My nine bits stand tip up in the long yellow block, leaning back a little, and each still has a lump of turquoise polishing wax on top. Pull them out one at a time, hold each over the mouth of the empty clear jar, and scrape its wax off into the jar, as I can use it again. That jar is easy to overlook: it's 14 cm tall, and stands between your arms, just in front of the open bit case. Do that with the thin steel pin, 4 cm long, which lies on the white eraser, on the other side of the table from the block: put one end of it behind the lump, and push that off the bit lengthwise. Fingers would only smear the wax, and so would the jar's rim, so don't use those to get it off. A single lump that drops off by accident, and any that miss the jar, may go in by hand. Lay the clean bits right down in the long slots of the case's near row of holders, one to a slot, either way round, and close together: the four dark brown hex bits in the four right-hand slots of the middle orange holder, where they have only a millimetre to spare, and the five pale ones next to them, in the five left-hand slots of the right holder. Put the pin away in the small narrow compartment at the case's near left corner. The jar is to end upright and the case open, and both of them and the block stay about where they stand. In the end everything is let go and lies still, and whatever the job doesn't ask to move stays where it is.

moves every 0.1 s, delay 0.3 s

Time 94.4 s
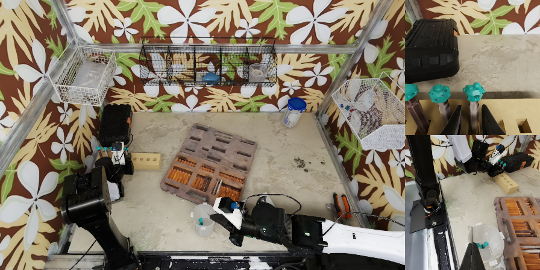C551 R505664304415542533537502593002 L416704388504535593600499496022

R496514501499500496499 L500499500500500500477
R494522501499500493499 L500492502503500500490
R493528502498500491499 L499485504507500500490
R495524501498500492499 L500475508510500500490
R497517501499500494499 L500465511512500500490
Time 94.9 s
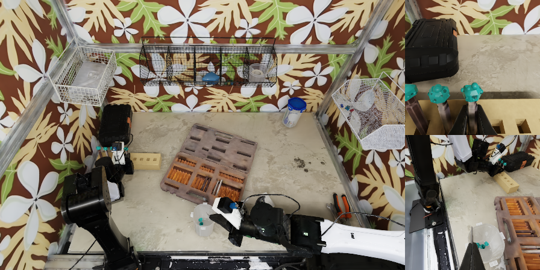C551 R505665305416543533537502593002 L417704388504536593600499496011

R499509500500500497499 L501456512508500500490
R500505500 L502446514505501500490
R500504500 L514434503498506497490
R500504500 L525436488491510494490
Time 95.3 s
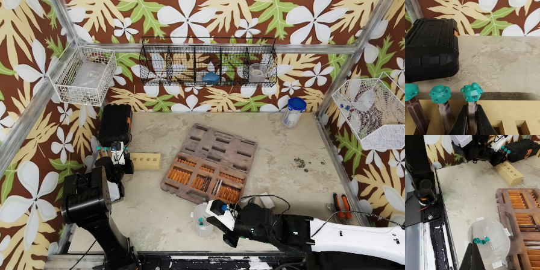C551 R503671305419550532537501593002 L416703388504536593600496497010

R500504500 L543461457478516489490
R500504500 L557490434467521485490
R500503500 L565510420459523483490
R501502500 L567514415457525483490
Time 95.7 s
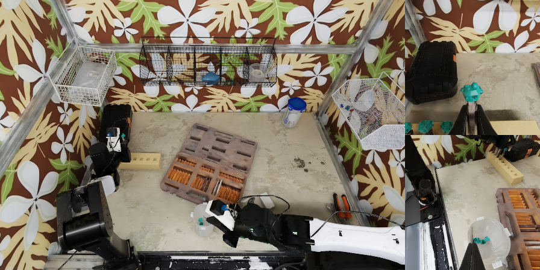C551 R503672305419550532537501593002 L419681390508534594600496493010

R501502500 L566509414459525483490
L564503413460525483490
L564500412461524482490
L564496412462524482490
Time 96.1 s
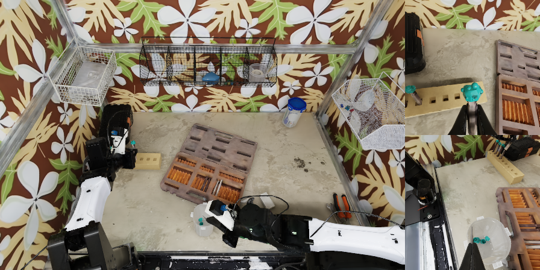C551 R503672305420550532538501593002 L436677371531558575595478478010

L563493413463523482490
L561489414464523482490
L560487418465522481490
L559486422465521481490
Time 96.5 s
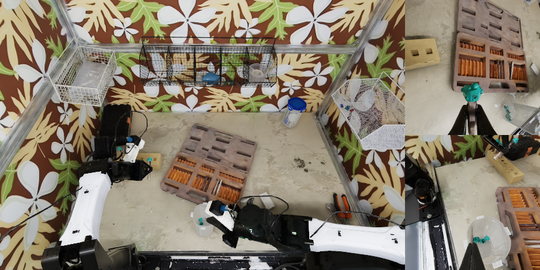C551 R503672305420551532538500593002 L454677350554574540584456469010

L557488424465518483490
L555489426464514484490
L552492438472508487490
L548498448478504490490
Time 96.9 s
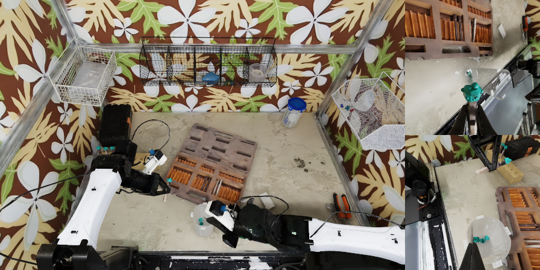C551 R503673305420551532538500593002 L473675328568573500569435467010

L539500460486500492490
L533499470492498493490
L523500479493498495490
L516500485495498496490
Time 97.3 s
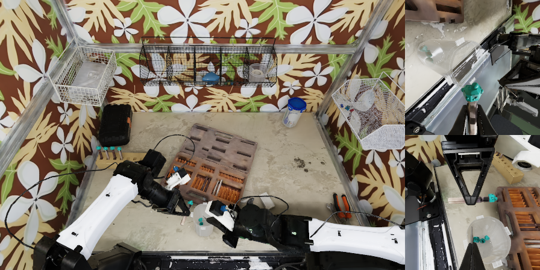C551 R503673305420551532538500593002 L490676308571565473559424474011

R499505501499500498499 L508500492496498497490
R498511501499500496499 L503500494496498498490
R497515501498500495499 L500499495497499498490
R497516501498500495499 L499500495
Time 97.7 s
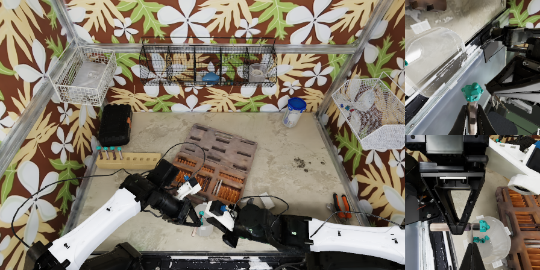C551 R503673305420551532538500593002 L497676302573561470557421477011

R498510501499500497499 L498500494
R499505500 L498500494
R499502500 L498500494
R499502500 L499499495
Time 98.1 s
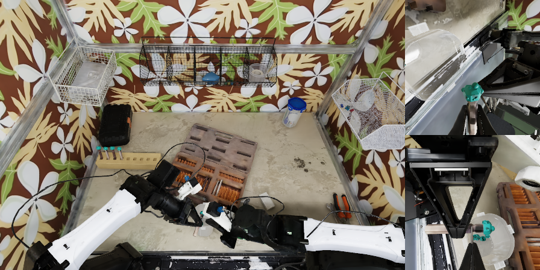C551 R502676305422554532538500593002 L498676302574561471557420479011

R499502500 L500498496
R499502500 L500499498
hold
hold
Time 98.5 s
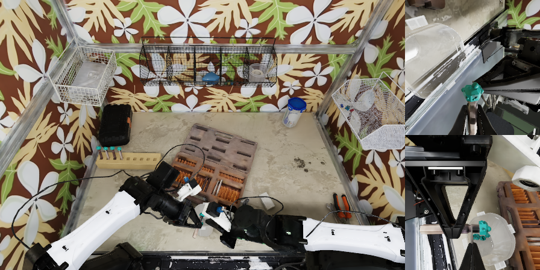C551 R502677305423555532538500593002 L498676301574560470556420479011

hold
hold
hold
R500500500
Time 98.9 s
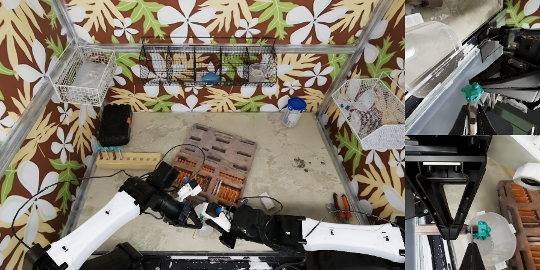C551 R502677305423555531537499593002 L498676300575559469555419480011

R500501501499500499499
R501501504499502499499
R502501508500503500499
R504499513500504500499
R506499516500505500499
R507499519500506500499
R507499519500506500499
R507499519500507500499
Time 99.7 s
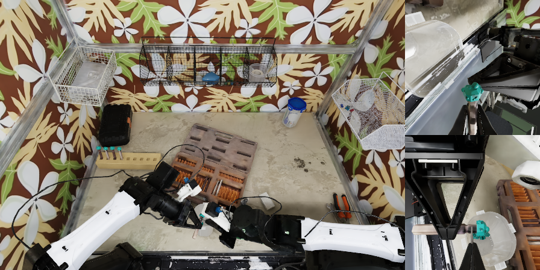C551 R502678306424556532538499592002 L498676300575559469555419480011

R507499516500506500499
R504499510500504500499
R503499507
R504492505500502502499 L498500508501501500490
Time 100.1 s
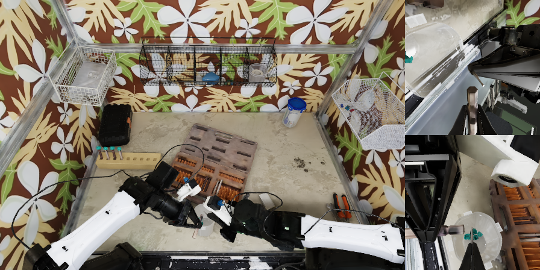C551 R504678310425556536543499590002 L497676301575559469556419480011

R505486505501502504499 L496500516501502500490
R505479501502501506499 L496497541501501501490
R506472498502500508499 L497490563502500501490
R505472492502498509499 L503493577509500511490
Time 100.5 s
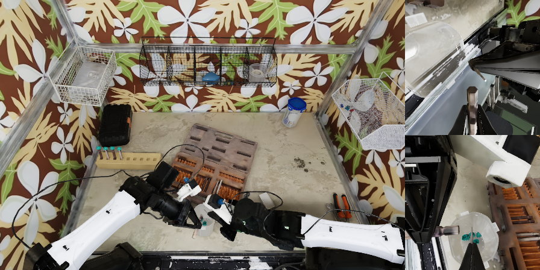C551 R504678311426556537544499590002 L497677301574559469556420481011

R503474488502497508499 L507500577515501522490
R501477484502495507499 L513505567519502532490
R501479482502495506499 L516508560521500538490
R501482487501496506499 L516512555520498541490
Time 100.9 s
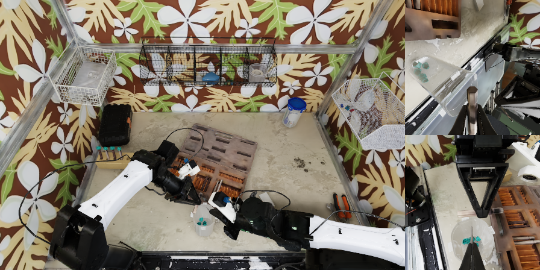C551 R505671311422549538544500590002 L498677322571564471562424482011

R502484490501497505499 L514515556520495543490
R502489495501499503499 L517524562520494541490
R502492497 L521531566521494539490
R502493499 L519544559517495532490
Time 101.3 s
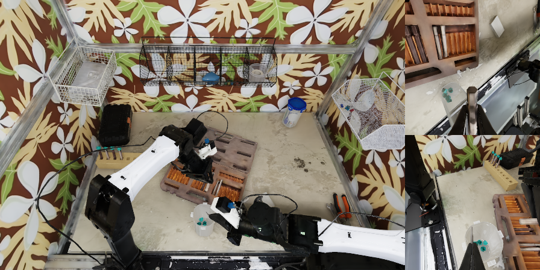C551 R505666305417544534539501592002 L508677341546587484579451464011

R502493500 L516551551513495526490
R502493501 L508551540509495518490
R502493501 L507546535508495511490
R502494500 L503537528507496507490
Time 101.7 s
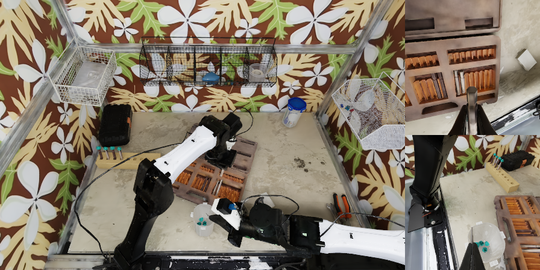C551 R505665304416543533538501593002 L522688359518598500589484457011

R502496500 L504529526507496504490
R501497501 L504519523507497503490
L502513520506497502490
L500507516505497502490
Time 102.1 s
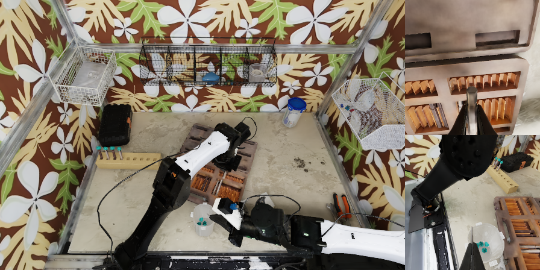C551 R505664304416542534538501593002 L525704365507600501590495458011

L498503514505497502490
L497502513505497503490
L496502512505497503490
L496502512504497503490
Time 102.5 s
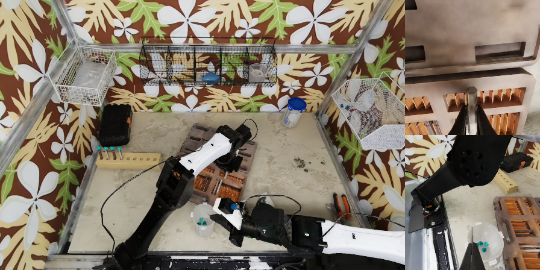C551 R505664304416542534538501593002 L526708367507600503590495458011

L495503511504497503490
L495503509503497503490
L495502506502498502490
L497501503
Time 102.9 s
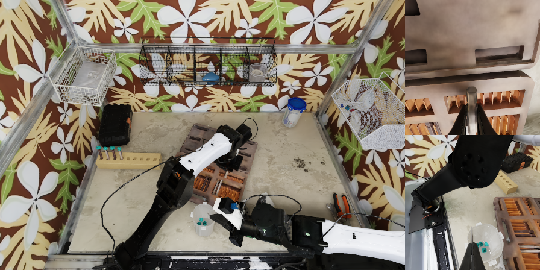C551 R505663304416542534538501593002 L527708368507600504591496458011

hold
hold
hold
hold
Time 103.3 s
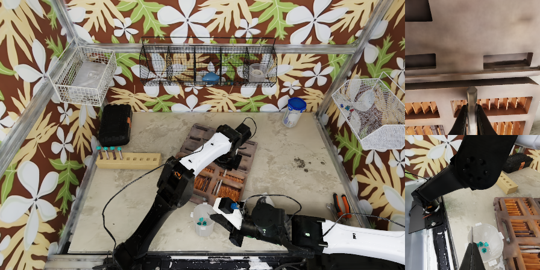C551 R505663304416542534538501593002 L525709370504600507592499460011

hold
L501503500501500499490
L502506502502499498490
L500507499
L499501499
L498497497502499499490
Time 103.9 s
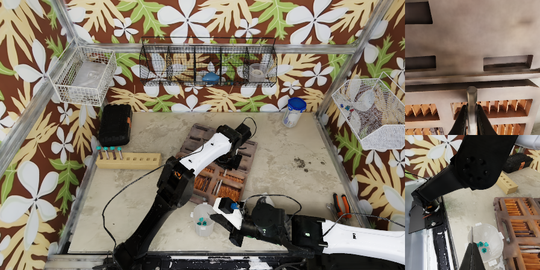C551 R505663304416542534538501593002 L526710370504600507592499460011

L497498494
L496498492
L495498490
L494499489
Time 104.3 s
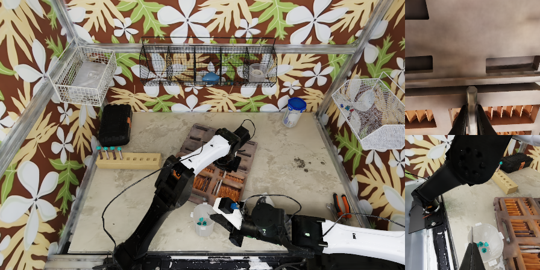C551 R505663304416542534538501593002 L525712370506599508592498461011

L492499487498501502490
L492499488497501503490
L492500488497501503490
L493495489497501503490
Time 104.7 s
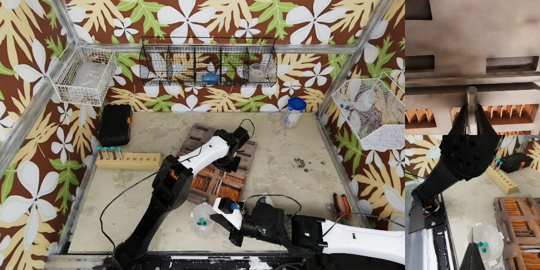C551 R505663304416542534538501593002 L525712370508599511592497462011

L493490491497501503490
L493487484497500503490
L495485478498500501490
L496486469
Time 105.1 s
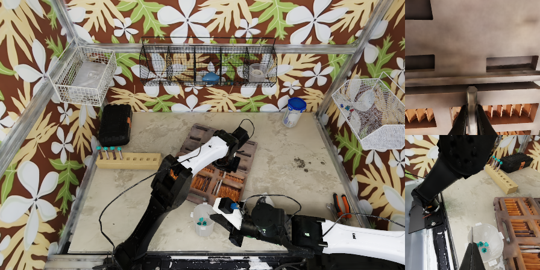C551 R505663304416542534538501593002 L525712370508599511592497462011

L497488459
L497488459501501498490
L497490462500501499490
L500490475
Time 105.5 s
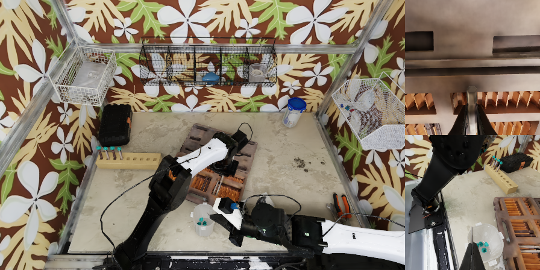C551 R505663304416542534538501593002 L522712364504600508593499463011

L501489484501500497490
L502487492502500497490
L502486496502500497490
L502486498502500497490
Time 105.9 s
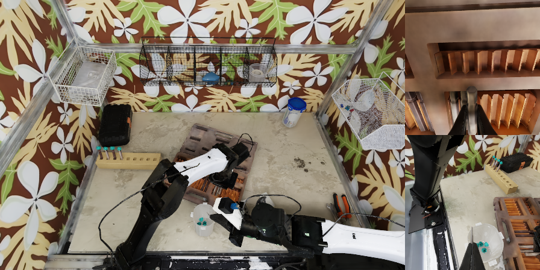C551 R505663304416542534538501593002 L519713351501600505592501461011

L502486497502500497490
L501486497502500497490
L501486497502501497490
L502487498502501497490
